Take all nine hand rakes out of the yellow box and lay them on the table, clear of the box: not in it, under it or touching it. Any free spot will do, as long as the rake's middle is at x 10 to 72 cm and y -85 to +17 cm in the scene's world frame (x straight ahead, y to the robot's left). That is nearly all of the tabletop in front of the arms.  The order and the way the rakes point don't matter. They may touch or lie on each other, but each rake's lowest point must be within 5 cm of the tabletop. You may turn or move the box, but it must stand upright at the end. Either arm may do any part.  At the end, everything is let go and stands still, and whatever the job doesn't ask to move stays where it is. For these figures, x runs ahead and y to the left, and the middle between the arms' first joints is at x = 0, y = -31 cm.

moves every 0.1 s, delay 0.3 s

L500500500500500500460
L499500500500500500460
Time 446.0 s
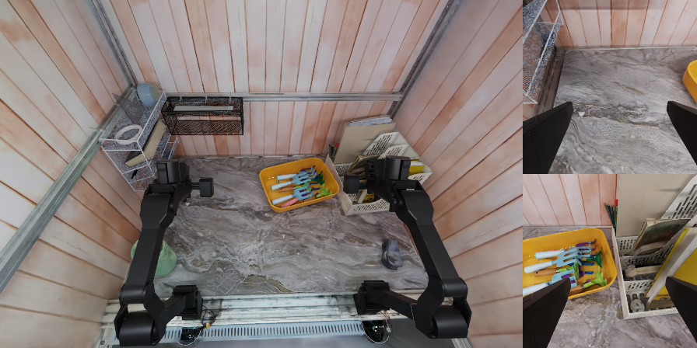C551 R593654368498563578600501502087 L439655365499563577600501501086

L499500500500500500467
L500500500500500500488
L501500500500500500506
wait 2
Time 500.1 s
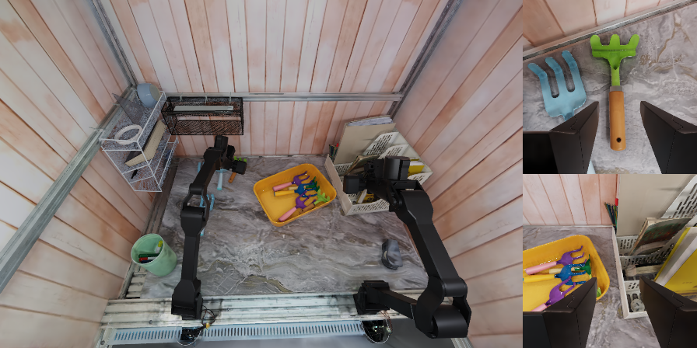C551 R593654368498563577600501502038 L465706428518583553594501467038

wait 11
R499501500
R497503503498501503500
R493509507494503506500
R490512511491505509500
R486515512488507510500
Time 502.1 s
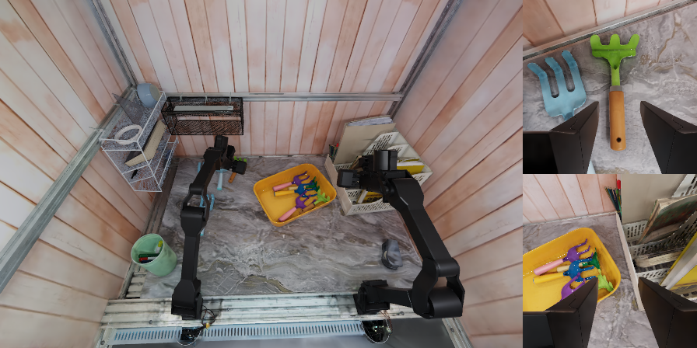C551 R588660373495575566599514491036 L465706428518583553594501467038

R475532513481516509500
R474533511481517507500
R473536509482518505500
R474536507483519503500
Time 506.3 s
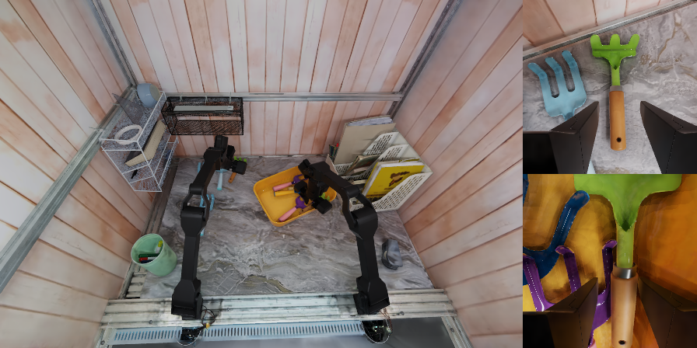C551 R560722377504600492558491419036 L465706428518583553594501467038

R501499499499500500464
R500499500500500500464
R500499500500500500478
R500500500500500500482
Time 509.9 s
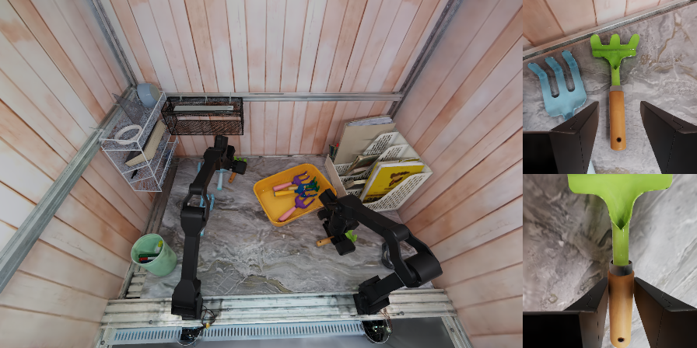C551 R575717331504600492524492403019 L465706428518583553594501467038

R503508487
R501504495
R500500500
hold
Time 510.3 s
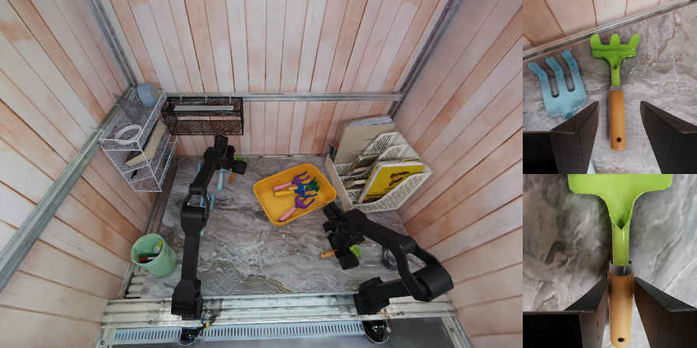C551 R578723322505599491518490402019 L465706428518583553594501467038

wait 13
R500500500500500500519
R501499500500500499519
R500493500500500500518
R500488501
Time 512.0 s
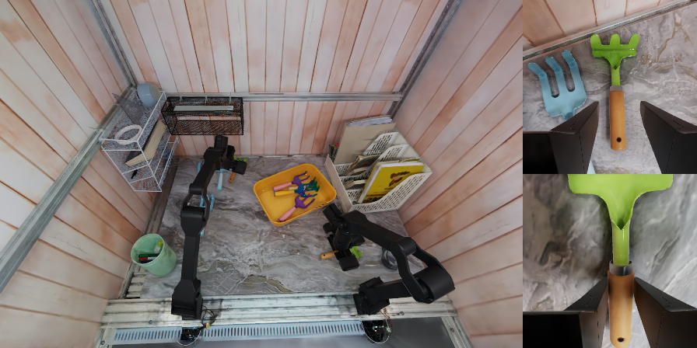C551 R578723323504600491518491402019 L465706428518583553594501467038

R500486500
R500485501
R500485501
R500486501
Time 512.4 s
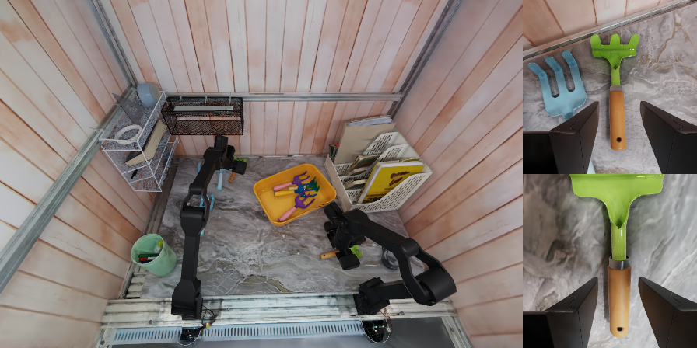C551 R578719323504600492518491402037 L465706428518583553594501467038

R500487501
R500486501
R500485501
R500486501
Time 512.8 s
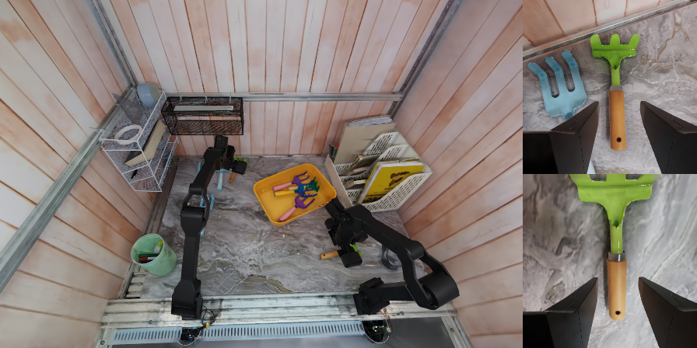C551 R578713323504600491518491402037 L465706428518583553594501467038

R500485502
R500486502
R500492500
R500498500
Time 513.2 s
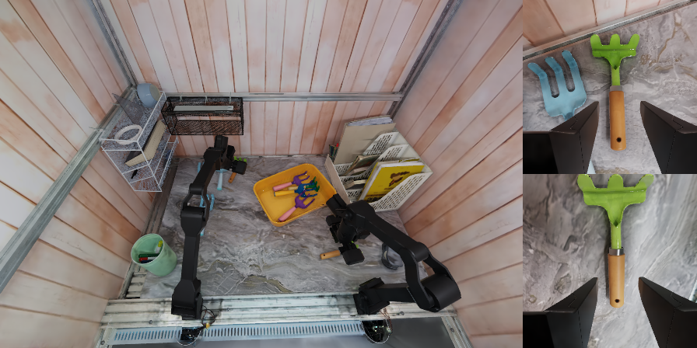C551 R578707324504600492518491402037 L465706428518583553594501467038

hold
hold
L518498491499503499500
L562495467494513496500
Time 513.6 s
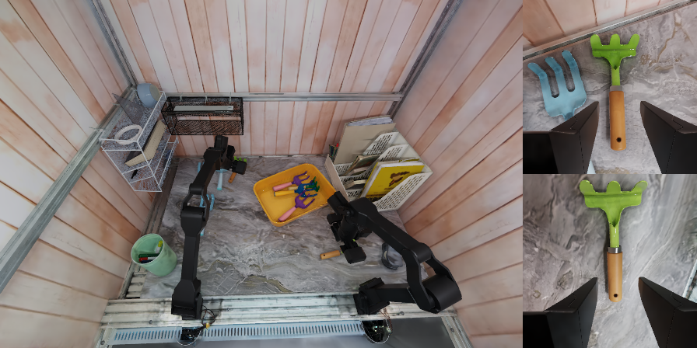C551 R578705324504600491518491402037 L465706428518583553594501467038

L609489432488525494500
L631485399483533493500
L579490431488521496500
L564489427489520497500
L560488415487521498500
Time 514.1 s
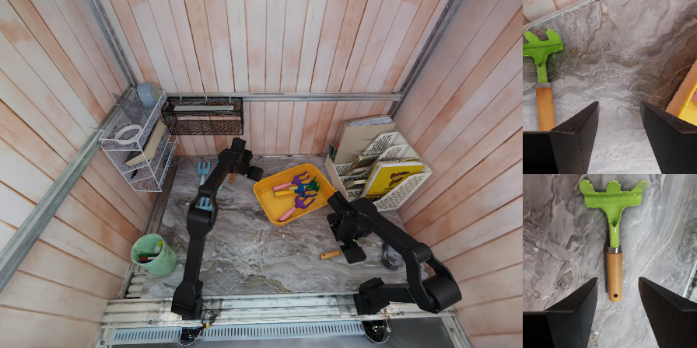C551 R578705324504600491518491402037 L502702404536587533581488442038

L554489421489519499500
L523494464495508499500
L500500497
L498500501
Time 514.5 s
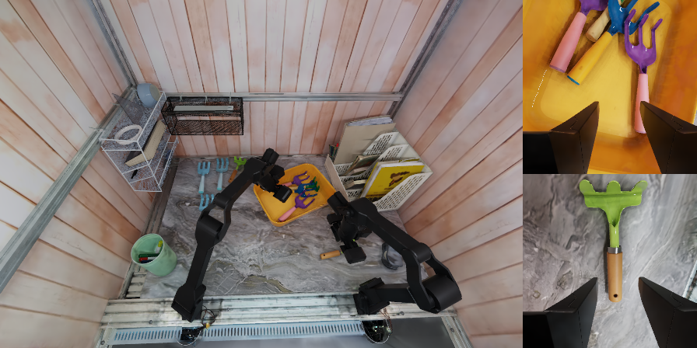C551 R578705324504600491518491402037 L528698373546589506561474425038

hold
hold
hold
hold
